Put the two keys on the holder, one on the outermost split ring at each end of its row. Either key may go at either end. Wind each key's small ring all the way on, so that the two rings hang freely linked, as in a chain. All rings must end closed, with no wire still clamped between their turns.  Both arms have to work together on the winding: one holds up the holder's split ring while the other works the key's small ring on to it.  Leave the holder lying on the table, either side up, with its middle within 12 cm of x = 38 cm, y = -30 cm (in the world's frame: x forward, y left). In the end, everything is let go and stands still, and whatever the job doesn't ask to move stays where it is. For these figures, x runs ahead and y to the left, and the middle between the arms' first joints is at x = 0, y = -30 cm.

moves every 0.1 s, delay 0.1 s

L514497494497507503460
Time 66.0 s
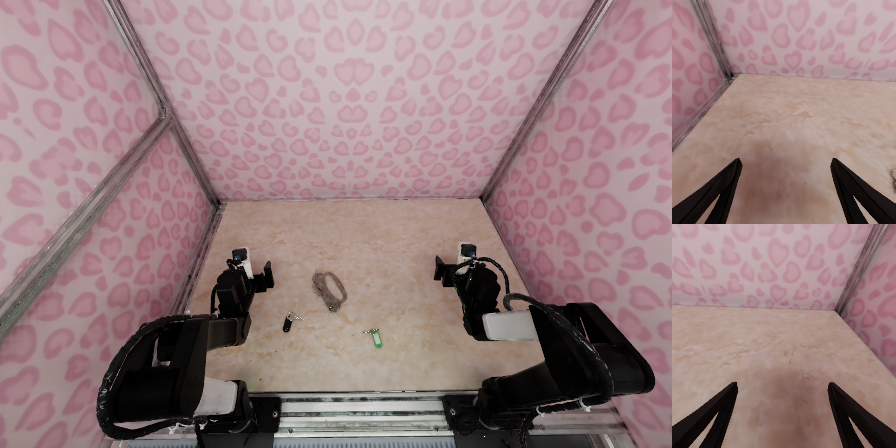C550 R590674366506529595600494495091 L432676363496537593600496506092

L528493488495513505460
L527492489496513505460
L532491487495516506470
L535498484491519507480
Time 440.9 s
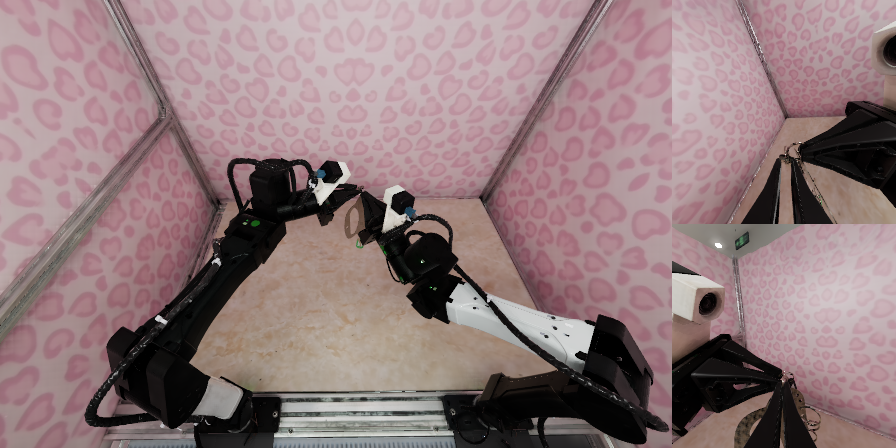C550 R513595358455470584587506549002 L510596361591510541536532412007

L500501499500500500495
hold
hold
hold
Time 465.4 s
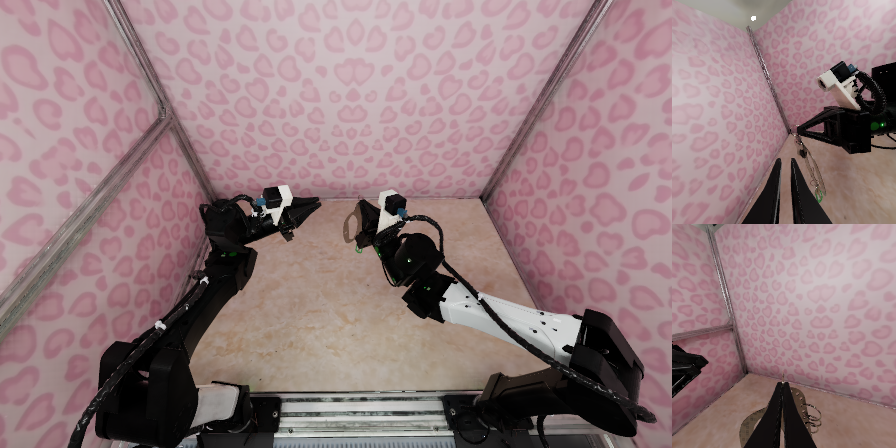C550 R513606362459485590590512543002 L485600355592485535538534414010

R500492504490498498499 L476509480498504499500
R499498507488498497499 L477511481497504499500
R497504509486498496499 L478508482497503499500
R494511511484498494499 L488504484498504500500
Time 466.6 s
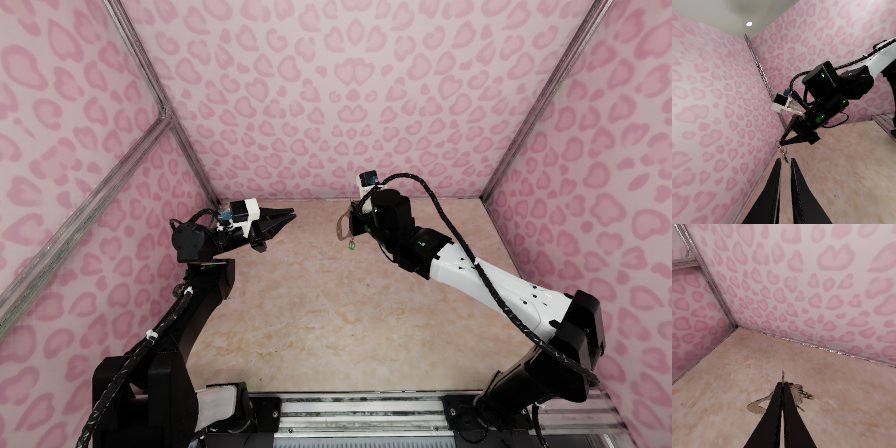C550 R509622376461538584592507539002 L475601348594485531535535413010

R495532504477498490499 L500504500497500499500
R498535500477498490499 L500503500
R500536497477498490499
R502539492478499490499
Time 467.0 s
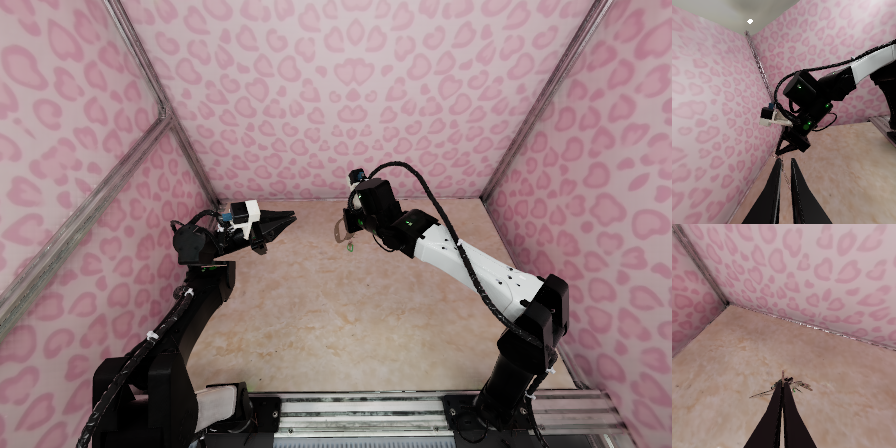C550 R507634379466560572592504539002 L475603348594485532535532412010

R503540489478499490499
R505542484479499491499
R507541481479499491499
R510539476480500491499
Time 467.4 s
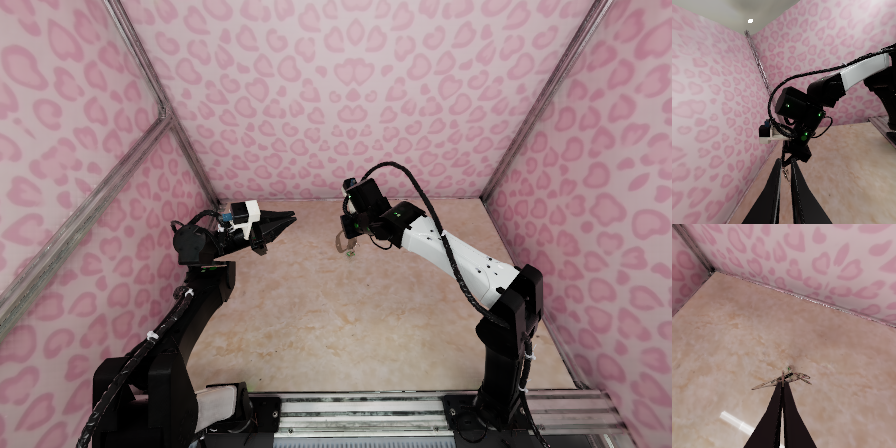C550 R509647376473576559592501540002 L475603348594485532535532412010

R510537474481500492499
R511532470483500493499
R512531467483500493499
R515532461483500492499
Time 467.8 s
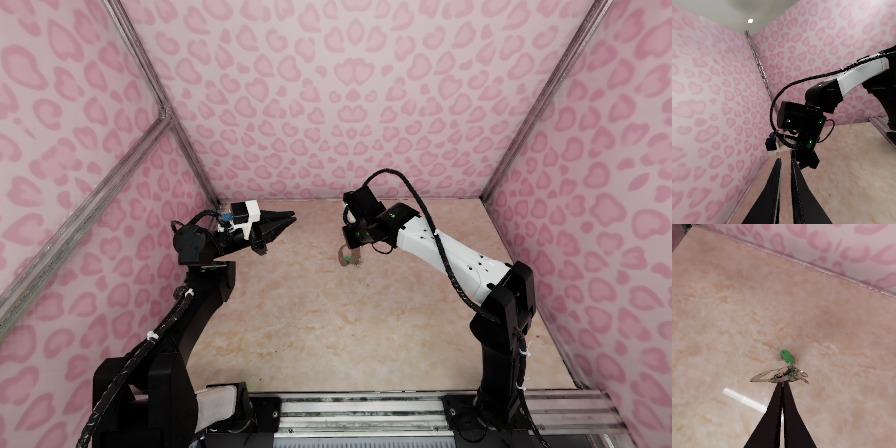C550 R511655371478584549592501540002 L475603348594485532535532412010

R517529458483500492499
R518525455487501494499
R520527450489500495499
R521533449489500495499
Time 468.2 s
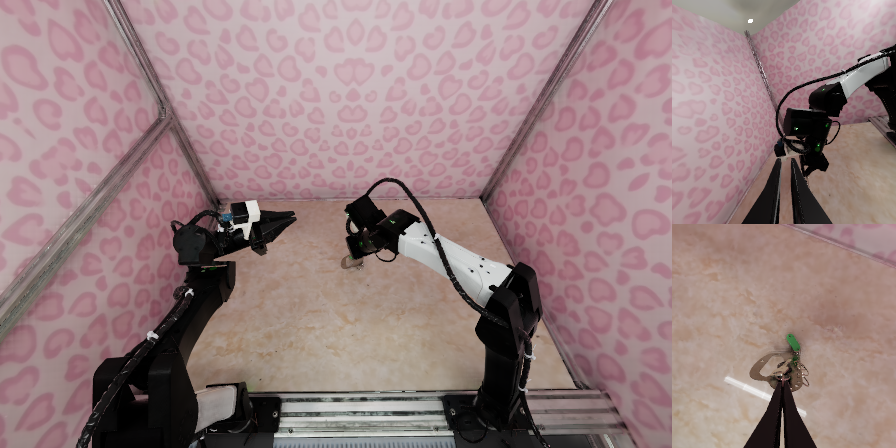C550 R516660360480588543592501540002 L475603348594485532535532412010

R521537454490501495499
R517536462493502496499
R510523468
R505513473501501503499
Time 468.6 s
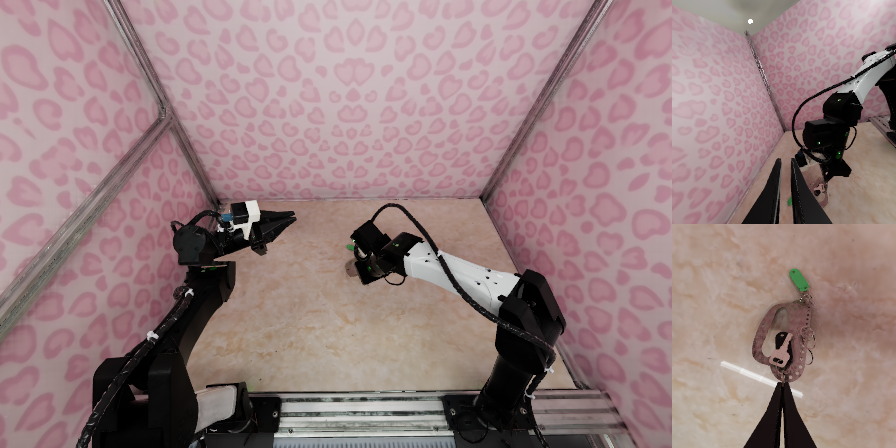C550 R522675349487593534592498540002 L475602348594485532535533412010

R504510478503501504499
R506515479502501503499
R506519480
R503512486
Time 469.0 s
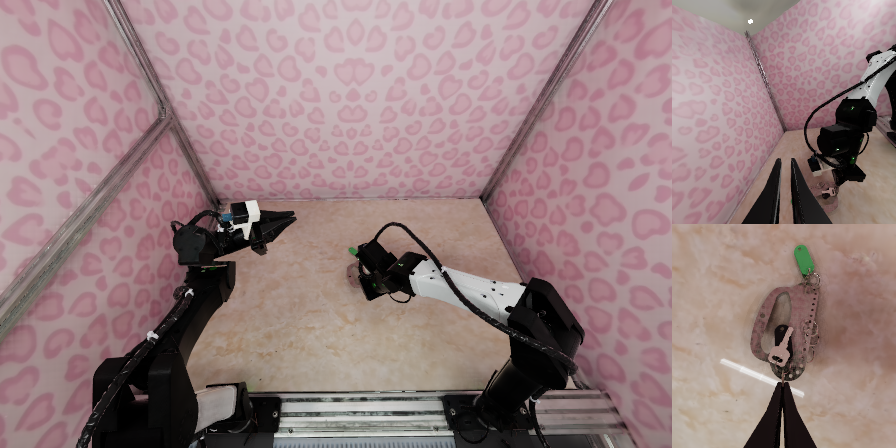C550 R524682342485593535591499541002 L475602348594485532535533412010

R501509489502502502499
R500507490502502502499
R502508489
R503508489
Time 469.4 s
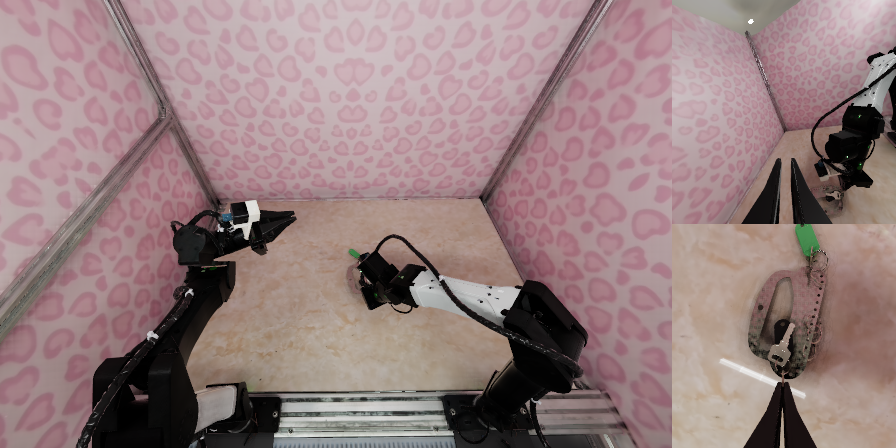C550 R525688340484592535591500540002 L475602348594485532535533412010

R503505491
R503503492
R502501492
R502501493
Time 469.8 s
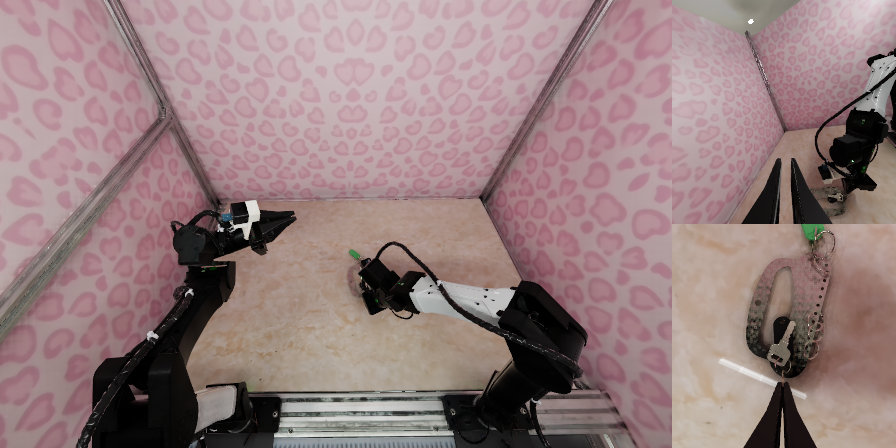C550 R526691338484592536592500540002 L475602348594485532535533412010

R502502492
R503501493
R503501493
R502501494
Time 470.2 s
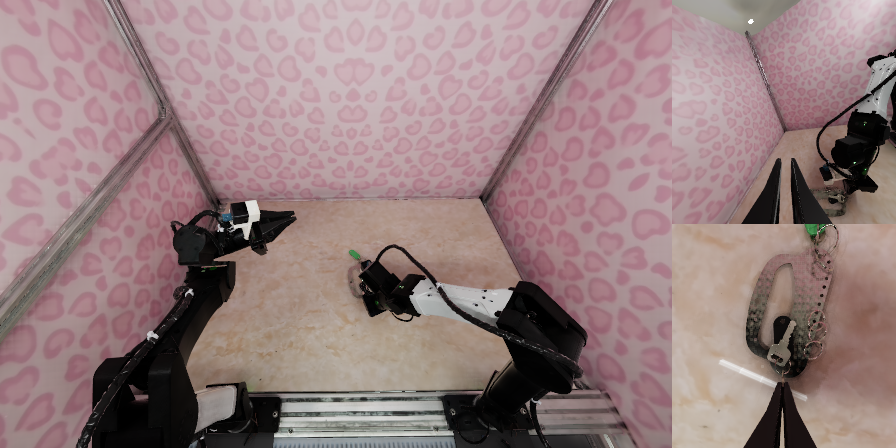C550 R525692338483592537592501540002 L475602348594485532535533412010

R502501494
R503500493
R503500493
R504501493
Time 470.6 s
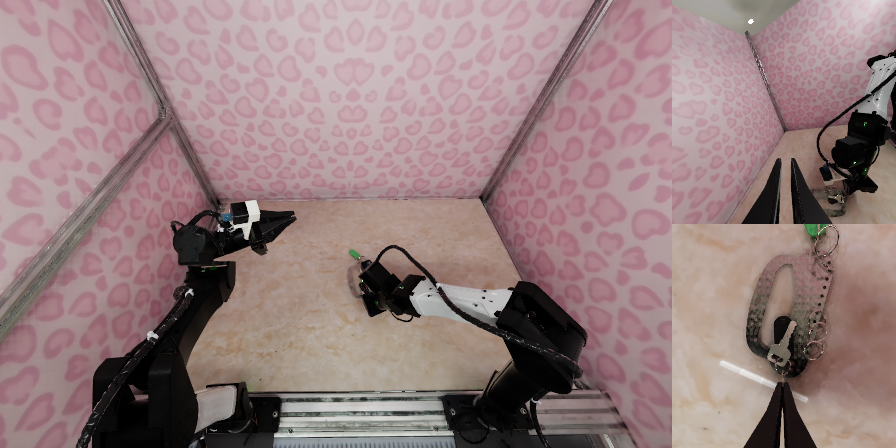C550 R525692338483591537592501540002 L475602348594485532535533412010

R504500493
R504500493
R503500493
R504500494
R504499496
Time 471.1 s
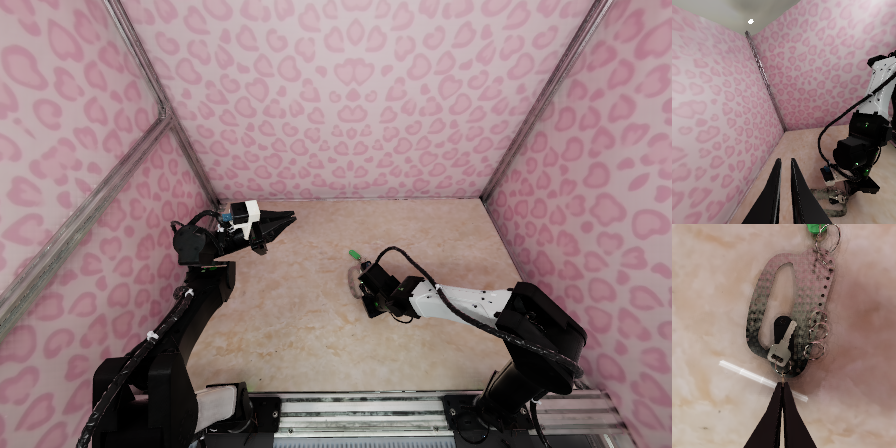C550 R525692337484592537592501539002 L475602348594485532535533412010

R503499498
hold
hold
hold
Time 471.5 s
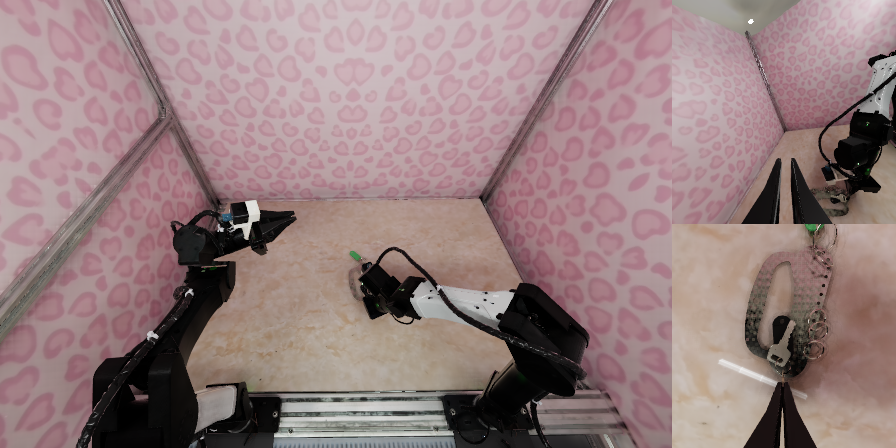C550 R526692336485592536592500539002 L475602348594485532535533412010

hold
hold
R499502501501500500521
R499504501501500501521
R499505501501500501515
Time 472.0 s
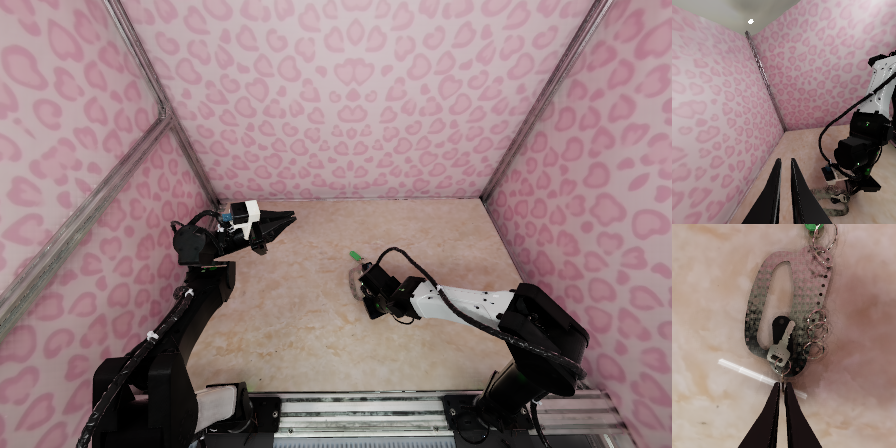C550 R526693336485592536592500539021 L475602348594485532535533412010

R499506501
R498504501
R498503501
R499497500
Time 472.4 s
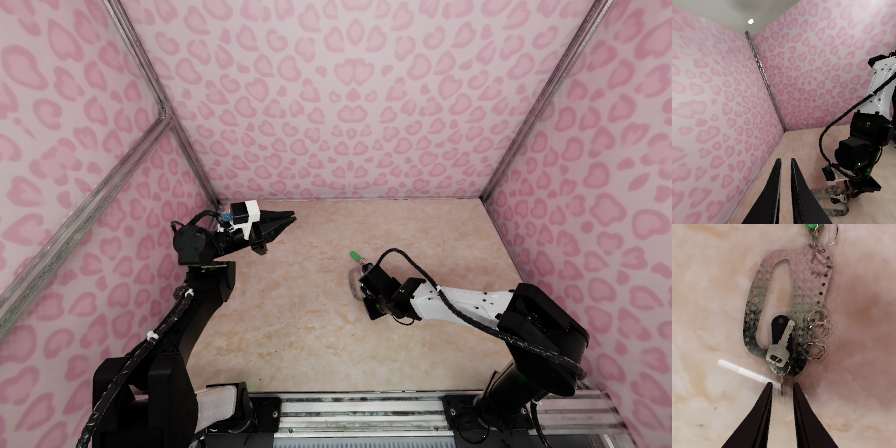C550 R526693336484592537592500539021 L475602348594485532535533412010

R499491499
R500479497
R501469495
R501455493
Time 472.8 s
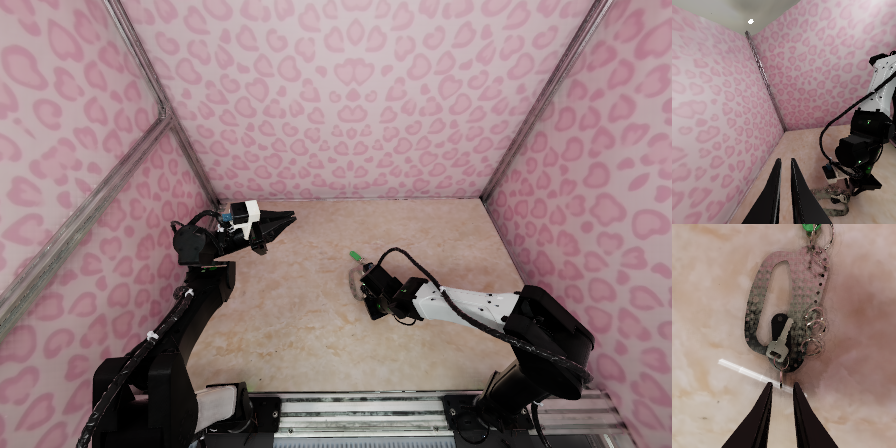C550 R527689335484592537592500539021 L475602348594485532535533412010

R501447492
R504445489
R507448487
R509456486497500496500
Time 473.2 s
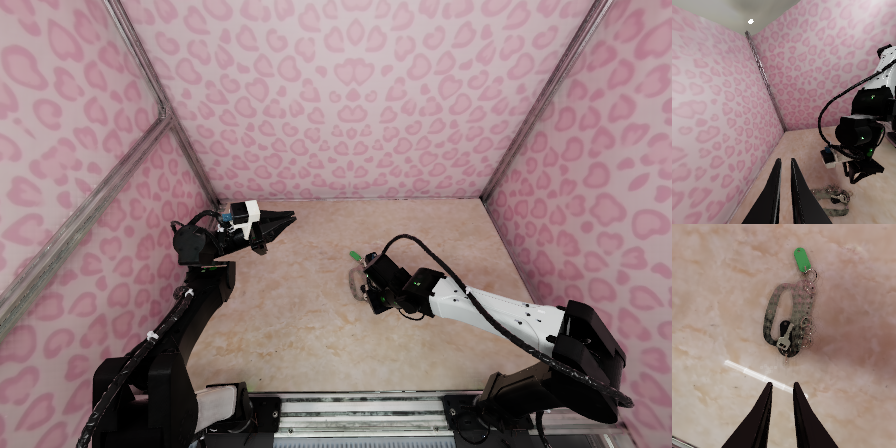C550 R526671333481590539592502539021 L475602348594485532535533412010

R509461487497500496500
R508475489497500496500
R507485492497500497500
R504494495498500497500
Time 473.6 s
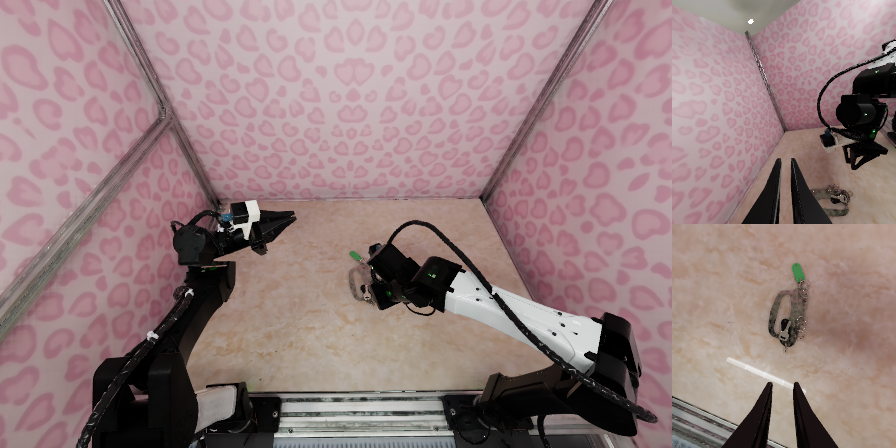C550 R528660330483591538592501540021 L475602348594485532535533412010

R501497498
R498496500
R497496502
R497496502
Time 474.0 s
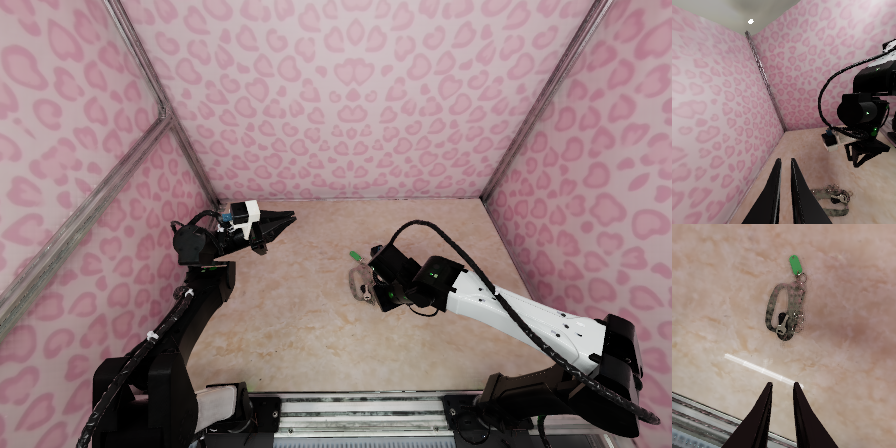C550 R529660329485592536592499540021 L475602348594485532535533412010

R496496503
R497497503
R497499502
hold
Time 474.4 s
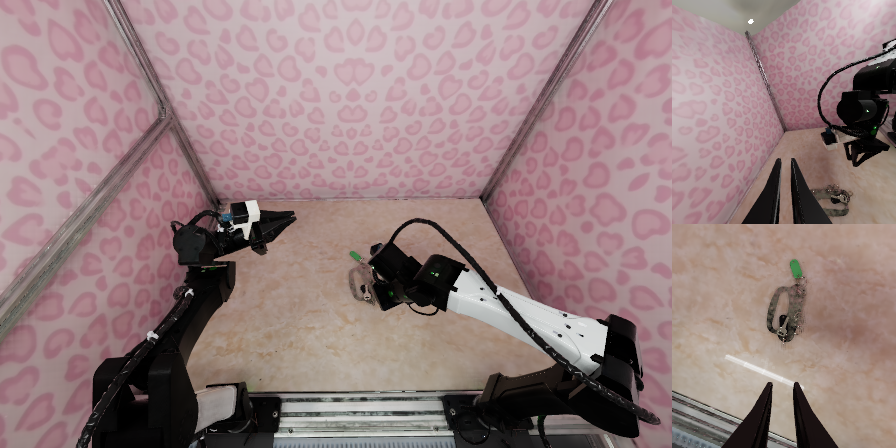C550 R529659330484591538592500540021 L475602348594485532535533412010

R499502500
R500503500
R500503500
R500503500
R500502500
hold
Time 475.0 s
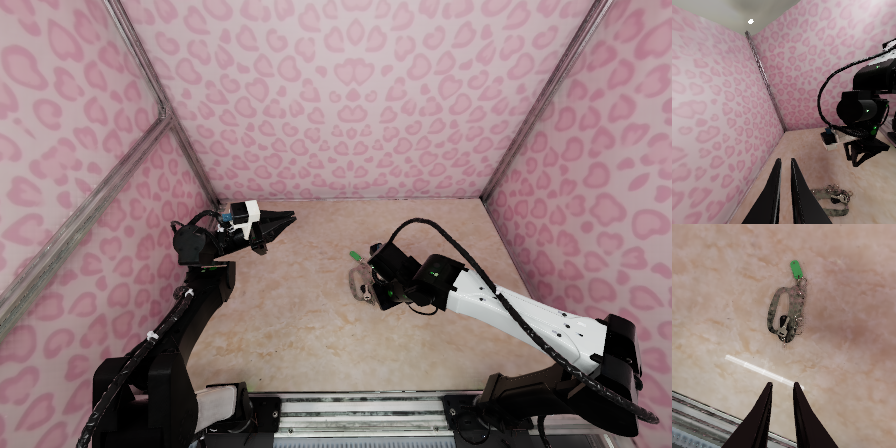C550 R529659330484591537592500540021 L475602348594485532535533412010

hold
hold
hold
hold
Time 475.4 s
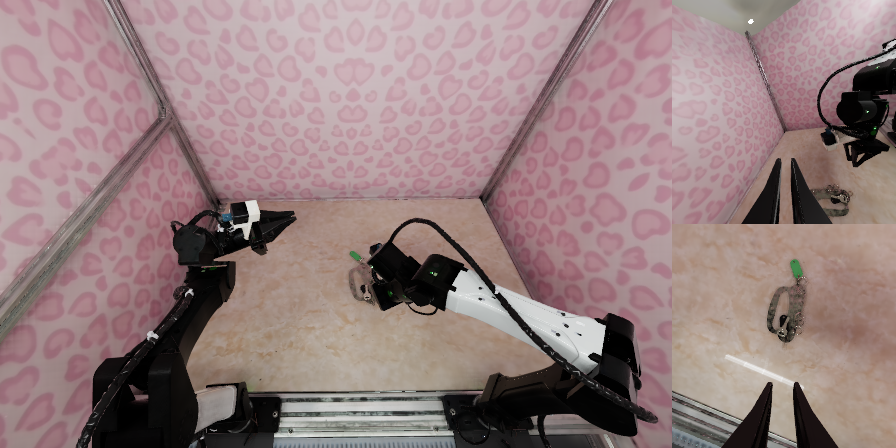C550 R529659330484592537592500540021 L475602348594485532535533412010

hold
hold
hold
hold
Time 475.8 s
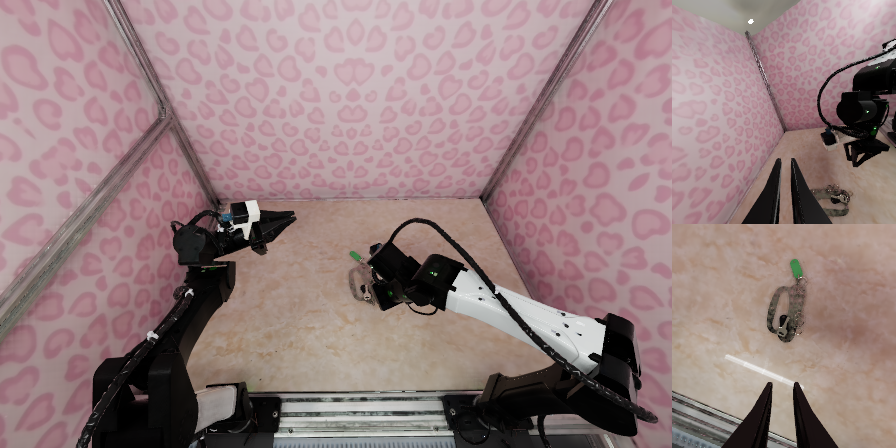C550 R529659330484592537592499540021 L475602348594485532535533412010

hold
hold
hold
hold
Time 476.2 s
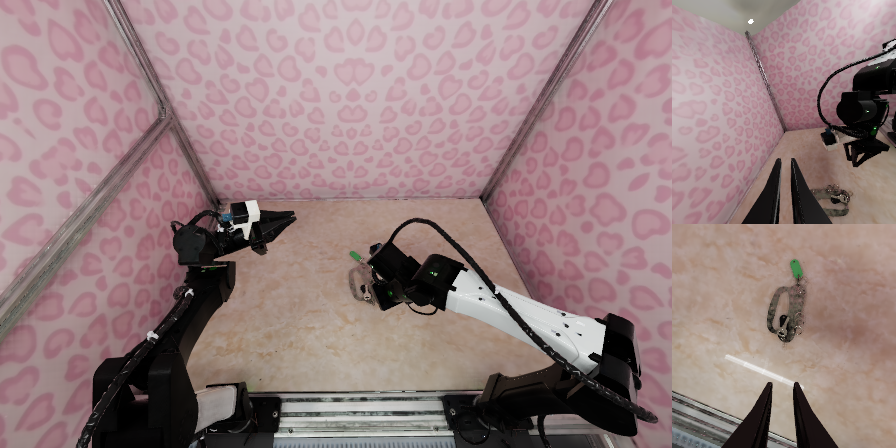C550 R529659330484592537592500540021 L475602348594485532535533412010

done
